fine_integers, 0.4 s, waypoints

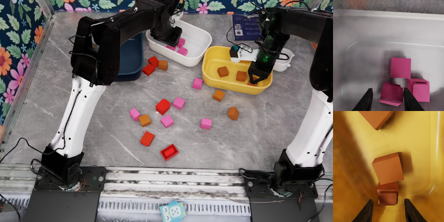R 370 -284 46, -1 0 -100, 89 -46 -1, 46. L 533 22 49, 43 -23 -87, -47 -88 0, 46. Camera -133 20 693, 48 2 -88, 3 -100 0
36979,-28434,4558,-26805,-16308,107,4576,53335,2169,4947,28354,-7042,7425,4597

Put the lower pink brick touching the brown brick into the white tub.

36871,-28285,4693,-26781,-16318,125,4644,48067,2623,13066,29025,-3866,5578,5152
